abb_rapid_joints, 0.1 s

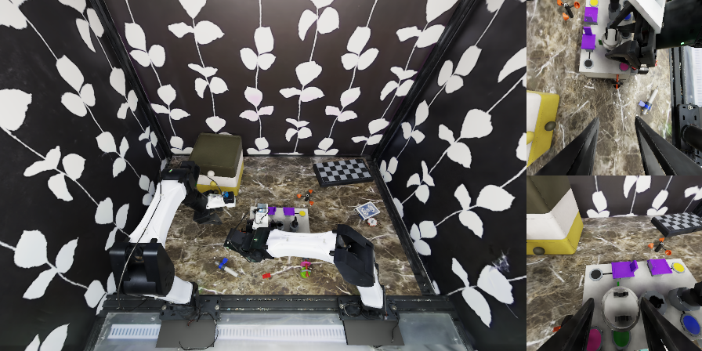R joints 73 118 88 -46 58 71, 269 57 132, 84 -14 -52, -14 -99 4, 61. L joints -1 86 77 -79 30 86, 260 216 196, 2 -50 -86, -100 -4 0, 50. Camera -118 68 886, 63 -1 -77, 0 -100 1
T_ROB_R: MoveAbsJ [73.2,118.2,88.2,-45.6,57.9,70.6], vmax, fine, tool0;
T_ROB_R: g_MoveTo 61.5;
T_ROB_L: MoveAbsJ [-1.4,86.1,77.4,-79.4,29.6,86.0], vmax, fine, tool0;
T_ROB_L: g_MoveTo 50.2;

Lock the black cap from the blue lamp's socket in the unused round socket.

T_ROB_R: MoveAbsJ [73.1,118.3,88.4,-46.7,58.8,70.4], vmax, fine, tool0;
T_ROB_R: g_MoveTo 62.6;
T_ROB_L: g_MoveTo 51.2;
